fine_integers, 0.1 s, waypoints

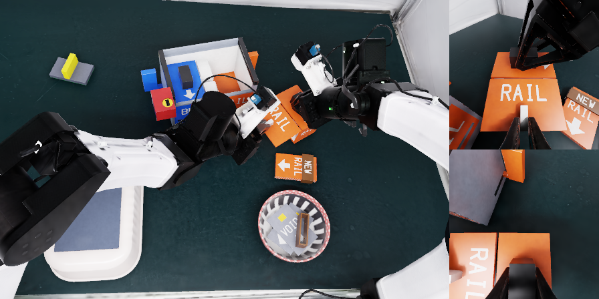R 410 -234 81, 51 30 -81, 50 -87 -1, 22. L 362 -149 72, 46 -78 -42, -87 -50 -1, 8. Camera 1 2 714, 43 -10 -90, -5 -99 9
41043,-23399,8055,-27370,-7275,-8903,2199,36169,-14928,7225,19654,-11438,12686,795

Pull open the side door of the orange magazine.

40573,-23315,7687,-27398,-7165,-8853,0,36188,-15329,7963,19377,-11262,12805,416
